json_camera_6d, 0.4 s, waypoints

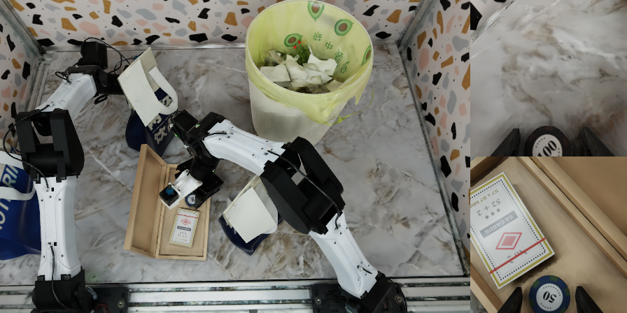R -111 104 855, -34 71 62, -73 -61 31, 50. L -236 -205 1011, 76 -6 65, 40 83 -39, 56. Camera 843, -1 -42 -91
{"right": {"position": [-0.111, 0.104, 0.855], "rotation": [-0.599, 0.346, -0.722, -0.726, -0.614, 0.309], "gripper": 0.050}, "left": {"position": [-0.236, -0.205, 1.011], "rotation": [0.519, -0.553, -0.652, 0.401, 0.831, -0.386], "gripper": 0.056}}

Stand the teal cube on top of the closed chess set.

{"right": {"position": [-0.111, 0.080, 0.808], "rotation": [-0.612, 0.334, -0.717, -0.711, -0.628, 0.315], "gripper": 0.049}, "left": {"position": [-0.245, -0.197, 1.019], "rotation": [0.536, -0.570, -0.622, 0.417, 0.820, -0.392], "gripper": 0.056}}
